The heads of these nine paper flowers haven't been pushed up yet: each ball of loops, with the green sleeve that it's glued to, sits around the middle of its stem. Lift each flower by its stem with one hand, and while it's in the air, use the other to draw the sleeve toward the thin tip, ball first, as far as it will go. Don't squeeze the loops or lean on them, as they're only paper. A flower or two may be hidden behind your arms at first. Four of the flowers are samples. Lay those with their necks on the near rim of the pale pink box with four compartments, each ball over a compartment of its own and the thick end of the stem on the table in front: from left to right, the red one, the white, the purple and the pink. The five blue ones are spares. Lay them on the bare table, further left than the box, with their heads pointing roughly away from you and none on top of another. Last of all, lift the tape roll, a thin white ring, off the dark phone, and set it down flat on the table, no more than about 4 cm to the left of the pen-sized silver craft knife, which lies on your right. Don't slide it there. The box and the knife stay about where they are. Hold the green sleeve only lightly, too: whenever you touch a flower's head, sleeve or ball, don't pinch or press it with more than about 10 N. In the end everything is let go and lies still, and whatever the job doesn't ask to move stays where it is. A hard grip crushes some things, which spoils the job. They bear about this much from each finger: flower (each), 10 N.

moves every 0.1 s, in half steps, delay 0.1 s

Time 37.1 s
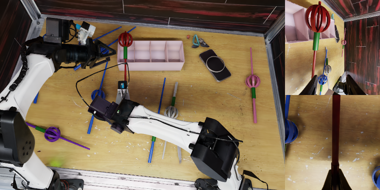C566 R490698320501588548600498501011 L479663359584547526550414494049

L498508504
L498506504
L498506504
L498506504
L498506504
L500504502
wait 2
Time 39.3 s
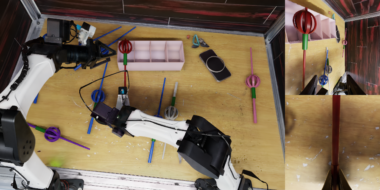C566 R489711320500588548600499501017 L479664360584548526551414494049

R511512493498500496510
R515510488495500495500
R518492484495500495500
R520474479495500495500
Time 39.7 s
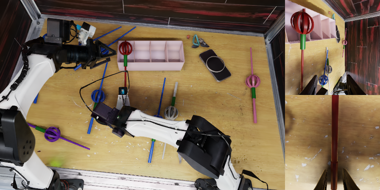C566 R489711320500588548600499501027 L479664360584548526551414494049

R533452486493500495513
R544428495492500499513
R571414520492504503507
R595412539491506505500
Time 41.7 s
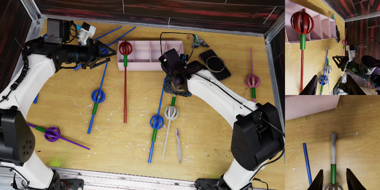C566 R540697343510595531597497477039 L479664360584548526551414494049

R502488500
R502492502
hold
hold
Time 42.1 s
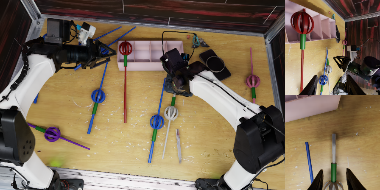C566 R540695343508594532597499478039 L479664360584548526551414494049

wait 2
R499506506
R497508512502500502500
R499522528
R501536540502502502500
R503558544
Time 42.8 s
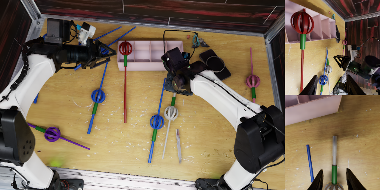C566 R540695345507594534597501477039 L479664360584548526551414494049

R504572546498502498500
R501570538
R499566528
R496560517
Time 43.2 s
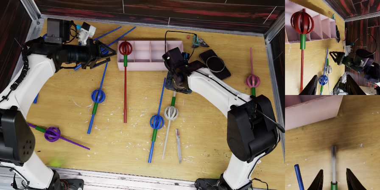C566 R542704350508594533597500476039 L479664360584548526551414494049

R497560506498500500500
R498556502
R498550500496502498500
R500540500
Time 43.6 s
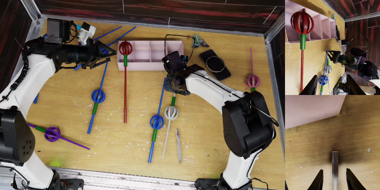C566 R542711351508594533597501476039 L479664360584548526551414494049

R500532500
R500528498
R502524498
R502524498496500497500
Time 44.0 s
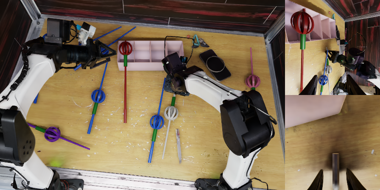C566 R542712351507594534597501476039 L479664360584548526551414494049

R502524496494500497500
R502524496494502497500
R502520496
R500508500
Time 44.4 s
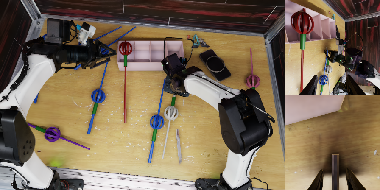C566 R542715351508594532597500476039 L479664360584548526551414494049

R500504500
R500504500
R500504500
R502504500
R502504498
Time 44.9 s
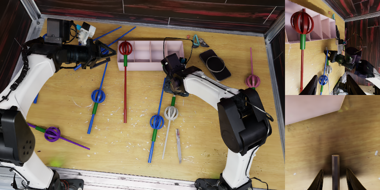C566 R542715351508594532597500475039 L479664359584548526551414494049

R502504496
R502504496
R502504498
R502504498
R502504498
R502504496500498498470
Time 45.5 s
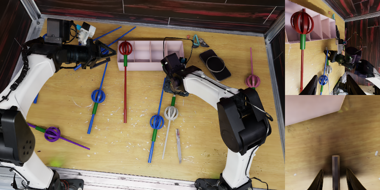C566 R542715351508594532597500475039 L479664359584548526551414494049

R502504498500498498470
R503504496498498498484
R505504493
R503504494
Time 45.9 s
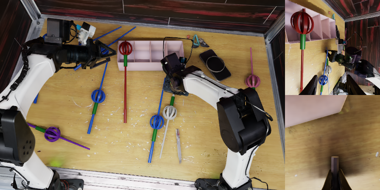C566 R542715352508594533597500475011 L479664359584548526551414494049

R501504494
R503500492 L497504488498506502500
R506496487496500497500 L493510475497512504500
R506478483494494497500 L480512450497524506500
R504462481491488495500 L468506433499532506500
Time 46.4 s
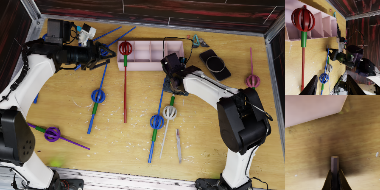C566 R542715352508594533597500475011 L479666356584550522553415494049

R493440479489470495500 L452496423502538502490
R480418482490454499500 L438490423503538496490
R459406491495428505500 L439492431503532492494
R440394501501408510500 L448498440501526488500
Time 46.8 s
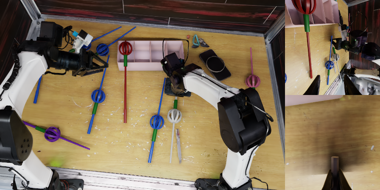C566 R543713347510597523599492489011 L471666348585552511553417485040

R428396503506390513500 L467502458499518488500
R419404500510378515500 L479502474497512488500
R415412498516372514500 L490504487497508490500
R411414501524370513500 L495504495495504491500
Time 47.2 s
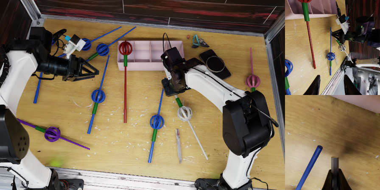C566 R536707345496598518590496543011 L466665341586550505550416479040

R412410507535370510500 L498504500493502493500
R413406513547372506500 L496506502493500493500
R411402515561376505500 L497506504493500493500
R409404513569378504500 L497506504493500493500
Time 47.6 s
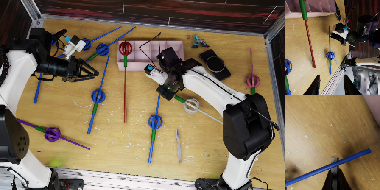C566 R528704343487597519556491583011 L466665341587550504549416478040

R410410507575382505500 L497506504493500495500
R406408509580384510500 L498502504496500497500
R406402509587386518500
R402394508590388527500 L500496500
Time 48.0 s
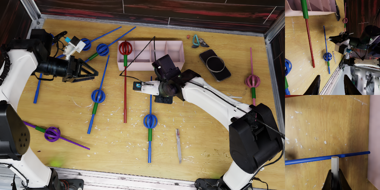C566 R518700340472590532497465594011 L465666341588547503547414480040

R400388504595388537500
R395382499598390543500
R394376491599392552500
R396368486598392561500
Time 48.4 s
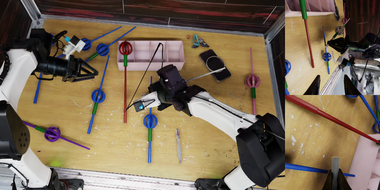C566 R510698337448577537463441572011 L465666341588547503547414480040

R395362480595396569500
R398358474590398576500
R393372465576402577500
R391388451563406575500
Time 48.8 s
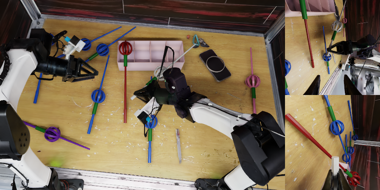C566 R497690334416548526459413528011 L465666341588547503547414480040

R385390445549414571500
R379376448540422568500
R381370448535434558500
R397378450526444547500
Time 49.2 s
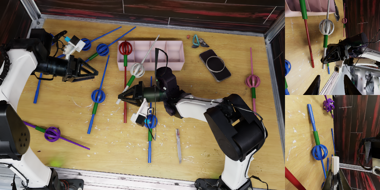C566 R481687329402522497478403505011 L465666341588547503547414480040

R433400460520462534500
R456418473515474524500
R479434480512484519500
R486442488512488515500
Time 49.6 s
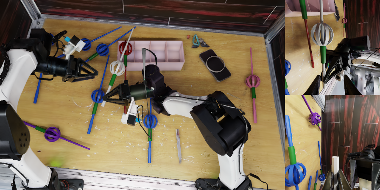C566 R471680324402510482490401497011 L465666341588547503547414480040

R491446491510490515500
R491446491512490513500
R491446491512492513500
R491444493512492513500
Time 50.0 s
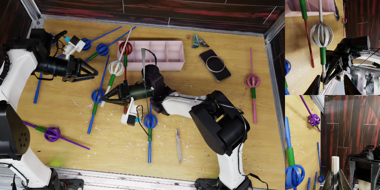C566 R470679324402509480491400496011 L465666341588547503547414480040

R493450493510494513500
R495460493507494509500
R499472494505498505500
R500478498
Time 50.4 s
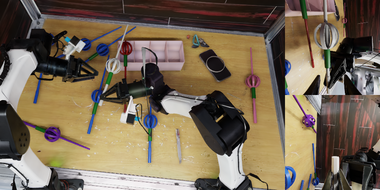C566 R469676323403506477495400493011 L465666341588547503547414480040

R500482500
R500486500
R500494500
hold
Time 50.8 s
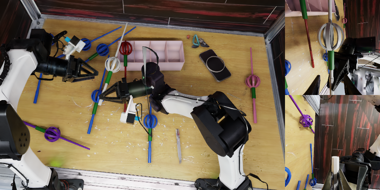C566 R469673323403505477497400492011 L465666341588547503547414480040

hold
hold
L507504507502498500500
L514506512502496500500
L527514511
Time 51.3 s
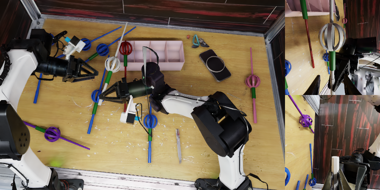C566 R469673323403505477497400492011 L465667342588547503547414481040

L541516507
L554518497
L560514493
L548508494504500502500
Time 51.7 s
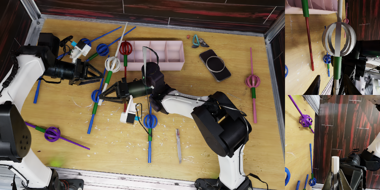C566 R469673323403505477497400492011 L472673340588547502547413484040

L536502498
L521496504
L512494503
L508490503
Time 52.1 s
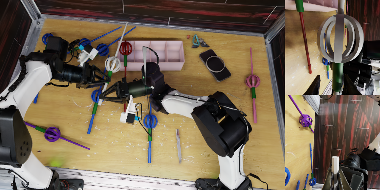C566 R469673323403505477497400492011 L475674340588547503547413484040

L508488501
L506490499504502500489
L504496500502502500489
L502500500500502500493
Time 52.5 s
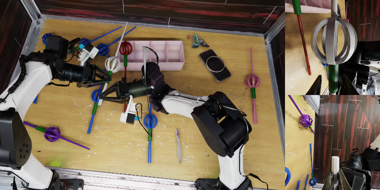C566 R469673323403505477496400492011 L476673340588547504547414482033

hold
hold
hold
L500500502500500500484
L500500502500500500484
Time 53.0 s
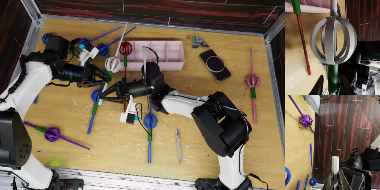C566 R469673323403505477496400492011 L476673340588547503547414483022

L500500502502500500491
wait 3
R500498498 L501500506
R497498494502500502500 L501500508
R496500486 L502498518500500500500
R493500477 L505498528
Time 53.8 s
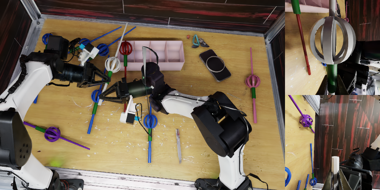C566 R469673323403505478496400492011 L476673340588547503547414482015

R490502465 L509500539
R487506455 L509504543
R486508451 L510504547
R486506449 L512504551494498501500
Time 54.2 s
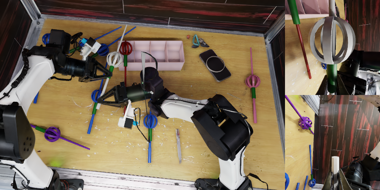C566 R468673318402505479497400491011 L478672345588547503547414480015

R488506449 L512504549494498501500
R488506451 L512504547492498501500
R489506455 L509506541492496501500
R489506457 L509506541492496501500
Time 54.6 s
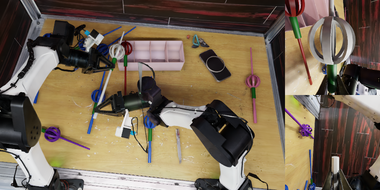C566 R466674310403505478497401490011 L480671353588547503547414479015

R492506467 L506508532492496501500
R495504474 L505510528494498499500
R496504484 L504512518492498499500
R497502488 L502512514492498499500
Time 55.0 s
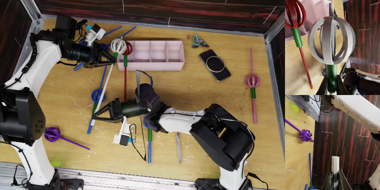C566 R464675305403505478497401490011 L481670358588547504547414479015

R497502490 L501510510494498499500
R499502490 L501510510494498499500
R499502490 L501510508494498499500
R499502490 L499510510494496499500
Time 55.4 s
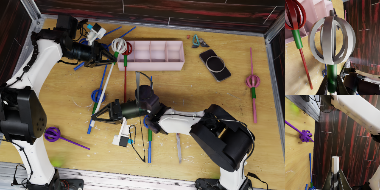C566 R464675305402505479497401490011 L481670358588548503547414479015

R499502490 L499510508494496499500
R499502490 L499510508494496499500
R499502490 L499510508
R499502490 L499510508
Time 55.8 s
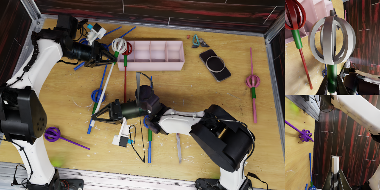C566 R464675305402505479497401490011 L481670358588548503547414480015

R499502490 L499510508
R499502490 L499508508
R499502490 L499504506
R499500490 L501500506
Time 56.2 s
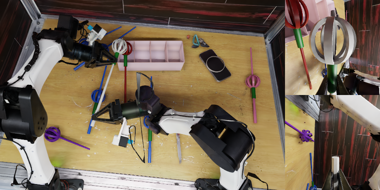C566 R464675305402505480496400492011 L481672359588548503547414483015

R499500490 L501498506
R499500490 L502498504
R499500490 L500498504
R499500490 L500496504
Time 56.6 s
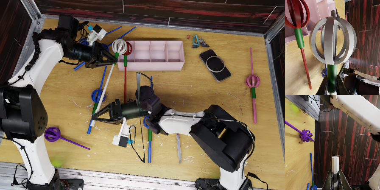C566 R464675305402505480496400492011 L481672359588548503547413484015

R499500492 L500498504
R499500492 L502498504
R499500492 L502498504
R499500492 L500498504
R499500492 L500498504
R501500492500496500539 L500498504
R501500492500496500539 L500498504
R507498507500502500522 L500500496
R517496540500514500500 L498504484492502503500
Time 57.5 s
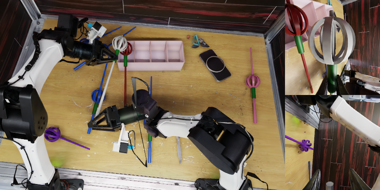C566 R463675297405505470498400491049 L482671361588546506547414479015

R536500544494520497500 L498504482490502503500
R551504540487522492500 L498504484490502503500
R583514540467534480500 L495510491493498509500
R604522544450546470500 L494518499498494516500
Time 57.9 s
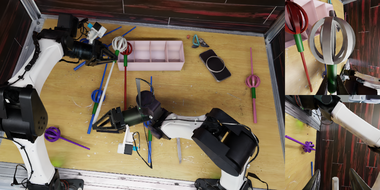C566 R468676296405507471495400494049 L482671360588547504547414481015

R633538550424564455500 L495522511506486534500
R648550557406580443500 L498524520512478549500
R660554559394594438500 L509516523520470566500
R668560558388602437500 L515502526529462575500
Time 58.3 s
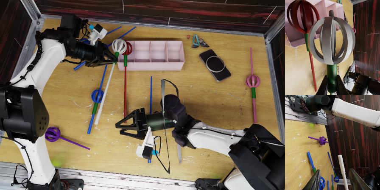C566 R488677297402518489479406527049 L482676362580559508560421484015

R678568555386610443500 L523484527538454578500
R689576550387616445500 L528476531542448578500
R699582544390620453500 L543478537540450568500
R702578540394624460500 L554484546539452558500
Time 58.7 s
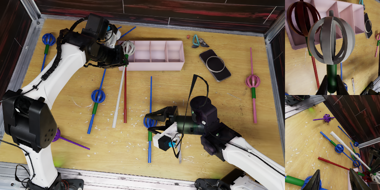C566 R516677304412542523490436577049 L493678361548583527588454485015

R706574538402628470500 L555500552533460542500
R708564533409630477500 L550532546522466534500
R708548535419630484500 L526552535513474525500
R706534536430630488500 L514548529510480517500
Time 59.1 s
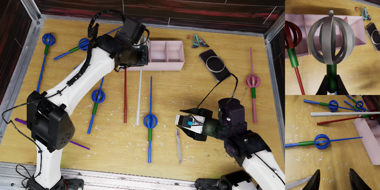C566 R542684309435562544531468590049 L506679365533585541594469487015

R705528532439626493500 L494524521509484511500
R705526530447624496500 L490508519511486507500
R707524527456618499500 L488500518511488505500
R707524527462610501500 L490502515508490503500
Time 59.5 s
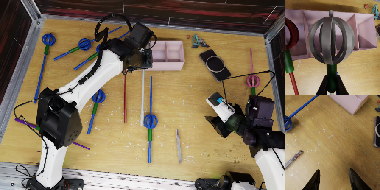C566 R574687315469577556582491556049 L507684366527586543596474491015

R709522527470600500500 L489502511506492503500
R709518525478590499500 L489504509506492503500
R690520521485576496500 L489504509504492503500
R676524519489564495500 L489504509504492503500
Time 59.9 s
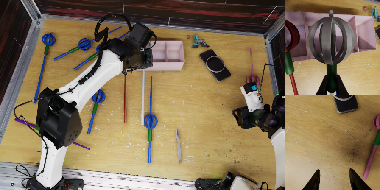C566 R599692319488584553598501520049 L507684367527586544596474492015

R639526513491548493500 L491500509504494503500
R614526508493538493500 L493500507504496503500
R581518502495528493500 L494500503
R562514497495522493500
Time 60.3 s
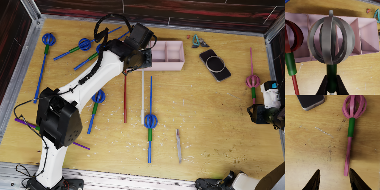C566 R615698321496586551600504500049 L506685368524586546597476494015

R548506496495518491500 L500496500
R544504495493516493500 L502494500
R541504491493516493500 L502494500
R541506491493516493500 L502494500
